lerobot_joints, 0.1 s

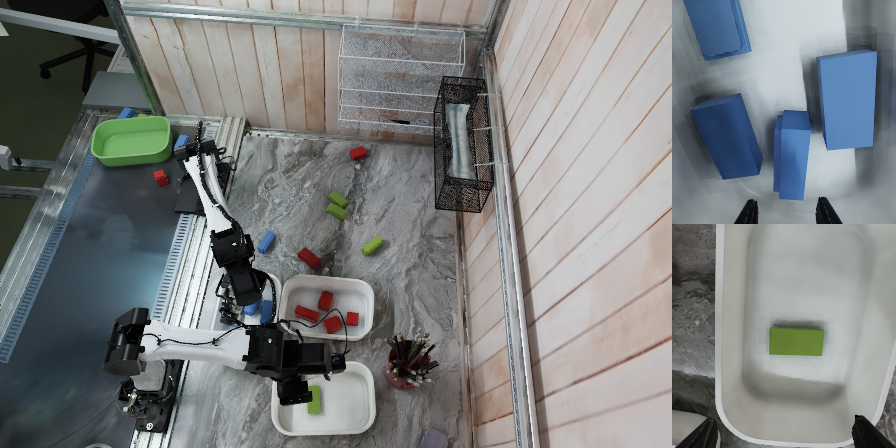R joints 4 98 82 -62 1 -8, 360 -282 141, 22 0 -98, 20 -98 5, 78. L joints -63 119 98 -65 0 40, 193 -64 77, 4 -5 -100, -97 22 -5, 34. Camera 451 -510 1233, -4 51 -86, 100 8 0
{"right_j1.pos": 4.3, "right_j2.pos": 98.1, "right_j3.pos": 82.1, "right_j4.pos": -61.6, "right_j5.pos": 1.0, "right_j6.pos": -7.9, "right_grip.pos": 83, "left_j1.pos": -62.9, "left_j2.pos": 119.2, "left_j3.pos": 97.6, "left_j4.pos": -64.6, "left_j5.pos": -0.5, "left_j6.pos": 40.2, "left_grip.pos": 36}

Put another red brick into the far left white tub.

{"right_j1.pos": 11.8, "right_j2.pos": 97.3, "right_j3.pos": 82.0, "right_j4.pos": -61.4, "right_j5.pos": 2.4, "right_j6.pos": -4.2, "right_grip.pos": 84, "left_j1.pos": -60.9, "left_j2.pos": 107.7, "left_j3.pos": 89.7, "left_j4.pos": -64.3, "left_j5.pos": -2.1, "left_j6.pos": 33.8, "left_grip.pos": 35}
